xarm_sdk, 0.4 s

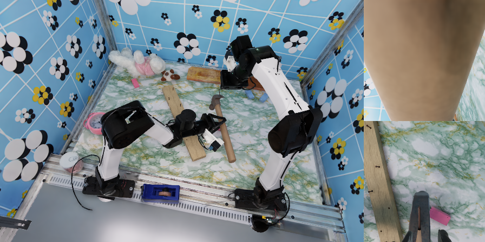R 388 -137 237, 32 22 -92, 22 -96 -15, 25. L 277 -136 139, 39 -91 -13, -3 13 -99, 35. Camera -193 13 851, 54 2 -84, 8 -100 2
right.set_servo_cartesian([388.3, -136.6, 237.4, -170.6, -21.0, 9.6])
right.set_gripper_position(230)
left.set_servo_cartesian([276.8, -136.0, 139.1, -97.4, 1.5, -156.8])
left.set_gripper_position(329)

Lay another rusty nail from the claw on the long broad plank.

right.set_servo_cartesian([389.7, -128.4, 235.2, -170.8, -18.2, 9.1])
right.set_gripper_position(224)
left.set_servo_cartesian([276.6, -135.3, 137.1, -97.8, 1.4, -156.8])
left.set_gripper_position(116)
